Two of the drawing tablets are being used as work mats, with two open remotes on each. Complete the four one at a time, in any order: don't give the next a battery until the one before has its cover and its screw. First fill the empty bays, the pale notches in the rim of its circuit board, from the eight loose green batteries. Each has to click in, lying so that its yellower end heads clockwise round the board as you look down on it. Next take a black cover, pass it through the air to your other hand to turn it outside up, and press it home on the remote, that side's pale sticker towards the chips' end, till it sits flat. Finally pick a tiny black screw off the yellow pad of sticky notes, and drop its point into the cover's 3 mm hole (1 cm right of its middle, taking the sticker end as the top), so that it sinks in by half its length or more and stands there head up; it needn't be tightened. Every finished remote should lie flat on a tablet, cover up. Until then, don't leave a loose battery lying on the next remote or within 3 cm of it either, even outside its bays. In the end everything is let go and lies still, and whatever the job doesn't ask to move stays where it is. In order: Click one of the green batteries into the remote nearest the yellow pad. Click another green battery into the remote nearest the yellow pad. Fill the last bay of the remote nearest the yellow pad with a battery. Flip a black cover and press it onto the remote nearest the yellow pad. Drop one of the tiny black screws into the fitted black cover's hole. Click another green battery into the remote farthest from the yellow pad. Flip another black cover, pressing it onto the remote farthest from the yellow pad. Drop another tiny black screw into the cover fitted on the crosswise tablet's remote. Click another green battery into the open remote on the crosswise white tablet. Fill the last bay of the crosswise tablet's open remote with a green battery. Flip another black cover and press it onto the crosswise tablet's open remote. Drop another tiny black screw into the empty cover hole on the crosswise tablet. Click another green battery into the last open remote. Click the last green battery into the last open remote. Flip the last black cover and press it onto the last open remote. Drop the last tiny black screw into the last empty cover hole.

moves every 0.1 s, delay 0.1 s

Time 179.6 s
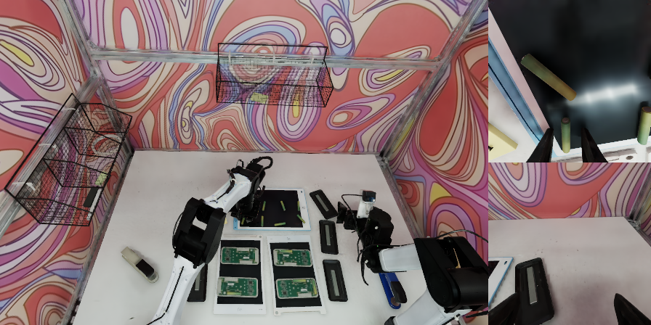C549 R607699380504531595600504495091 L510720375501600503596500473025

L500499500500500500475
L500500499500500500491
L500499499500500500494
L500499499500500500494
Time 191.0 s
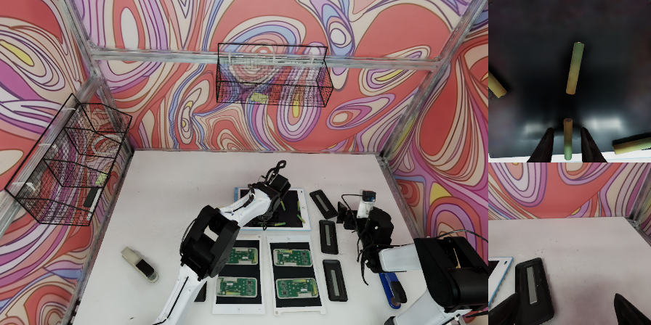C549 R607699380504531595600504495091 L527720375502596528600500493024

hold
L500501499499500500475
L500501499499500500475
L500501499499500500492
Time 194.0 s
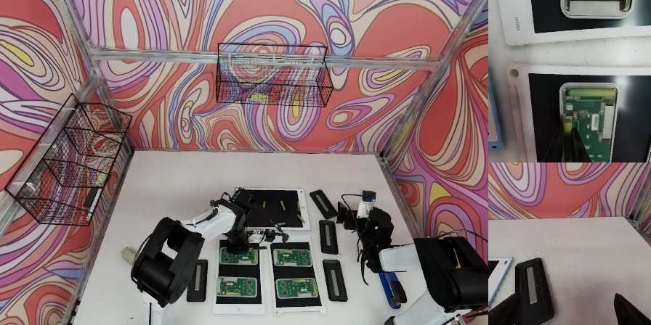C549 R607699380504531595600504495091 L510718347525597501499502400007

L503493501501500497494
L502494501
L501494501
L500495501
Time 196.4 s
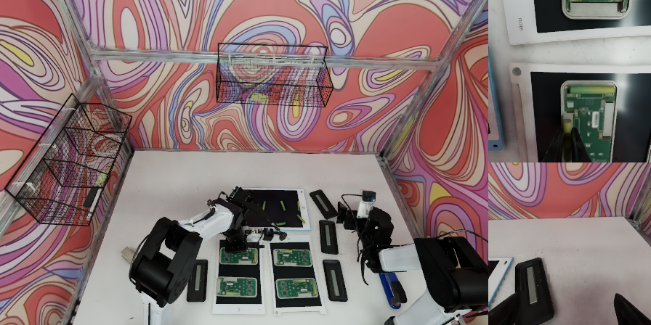C549 R607699380504531595600504495091 L509717347528596501498501400007

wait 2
L500501500499500501494
L500503499
L500504499
L500503500499500501494
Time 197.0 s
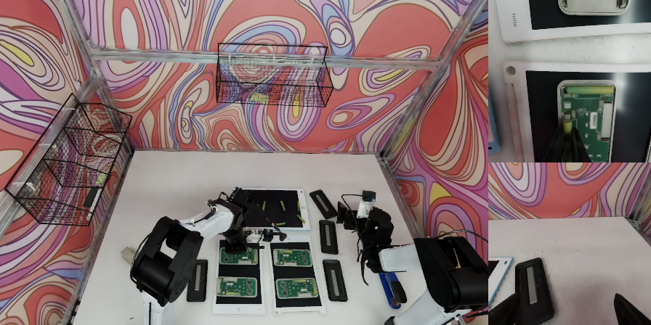C549 R607699380504531595600504495091 L509718347527596499498500400007

L497508497497500503494
L493514493496499505494
L484525483492499509494
L475535474488499514494
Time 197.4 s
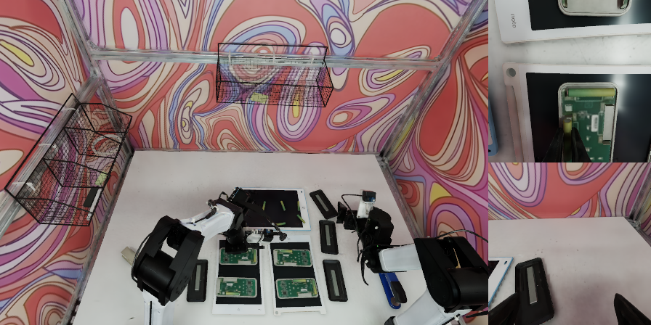C549 R607699380504531595600504495091 L509718347527596499498499400007

L475535474488499514494
L475534474488499514494
L476532474488499513494
L500500500500500500494
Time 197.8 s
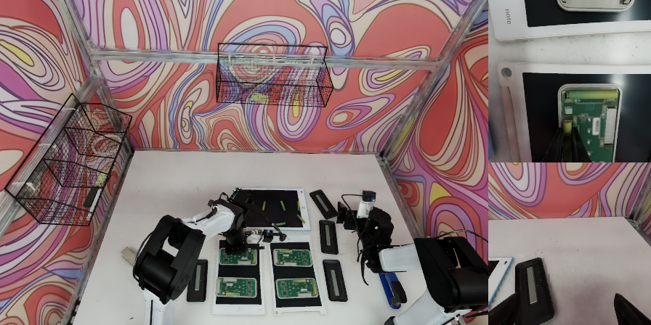C549 R607699380504531595600504495091 L509720347527596498498498400007

L500500500
L500500500
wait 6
R497500500496496494460 L499499500500500500514
R494501499492492487460 L499499500500500500511
R483500498487486481460 L499497499501500500508
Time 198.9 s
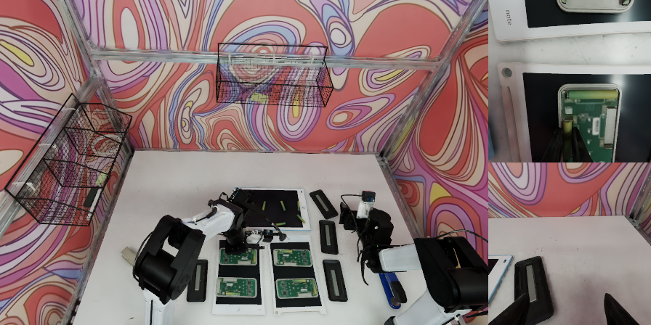C549 R607700379504533594600501496062 L509720347527596498498498400013

R473495499484481478473 L499495500
R460496498480476476483 L499489500503500499500
R454504493476473474500 L499483500505500498500
R449512487473470471500 L499475501507500497500
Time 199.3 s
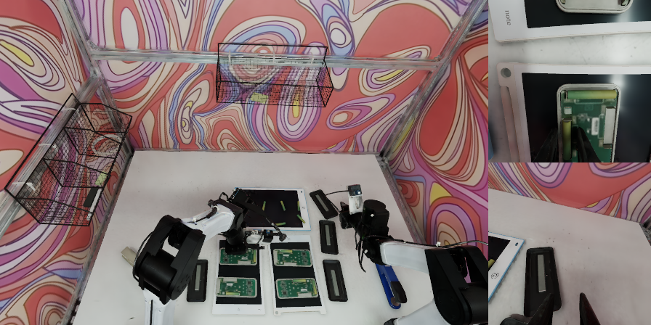C549 R598697381495545589597482514026 L509719346527596498498498400017

R447517482471468470500 L500467502509500496500
R443517480470465469500 L493462502506484497500
R443521479470463468500 L485461498501468499500
R443527476468461467500 L463463490498453501500
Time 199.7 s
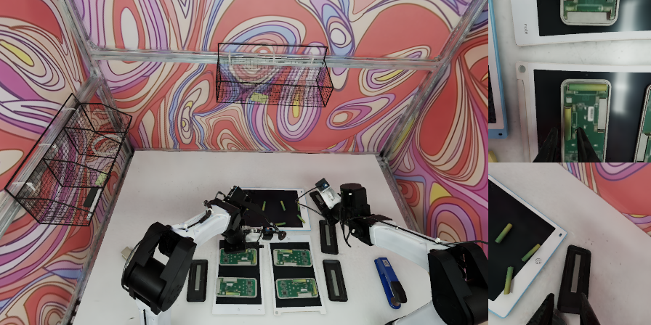C549 R578697381483566573579465550026 L508712346530595504504503400017

R445529472468459466500 L445465485496444502500
R450527472469459468500 L429469480496438503500
R455524471471459471500 L425472480497436502500
R464524470472461474500 L426478479498437502500
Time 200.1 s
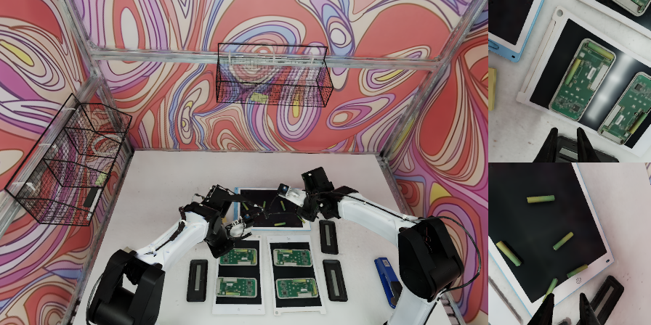C549 R556701380481587546540464584026 L492702341524596514553499415017

R469525469472462476500 L426481478499438502500
R479524470474467480500 L439486481500445502500
R487523471476472483500 L450489485501452502500
R498519472479480486500 L469493491501466502500
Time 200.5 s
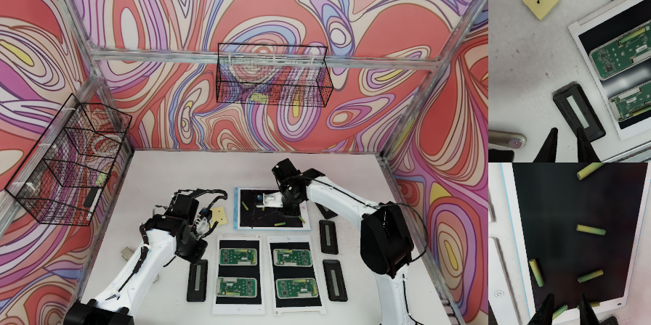C549 R542707378488597523502477597026 L471697334512597522591498459017

R503515476482485489500 L479495495502475502500
R505510478486490493500 L488496499503485502500
R505507481489493495500 L492496500503490502500
R504504483492496497500 L493495502503494502500
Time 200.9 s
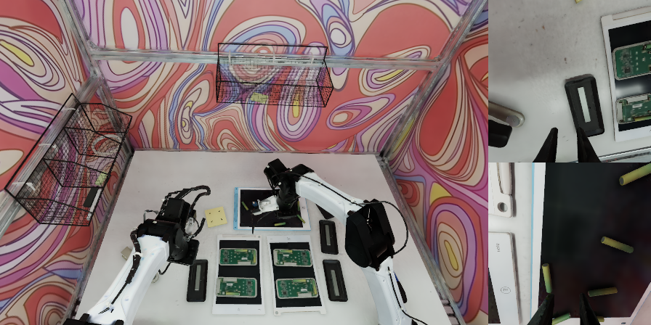C549 R541711376494599511488488599026 L466696331507597523598498479017

R502504487493497498500 L494495502504495502500
R501504488494498498500 L494495502504496502500
R501504488494498498500 L494495502504496502500
R501503490495498498500 L495495503503497502500
